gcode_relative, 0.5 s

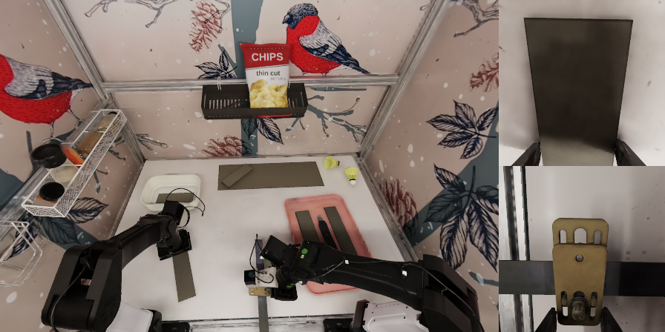R 109 -53 60, -8 30 -95, 100 0 -8, 32. L 254 278 13, 9 3 -100, 34 -94 0, 56. Camera -62 18 811, 68 -1 -73, -2 -100 -1

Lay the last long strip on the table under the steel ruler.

T1 G91 G1 X0.0 Y0.0 Z0.0 A0.0 B0.0 C0.0 S18.2
T2 G91 G1 X16.5 Y-50.7 Z49.6 A-0.2 B-0.1 C-4.2 S43.7
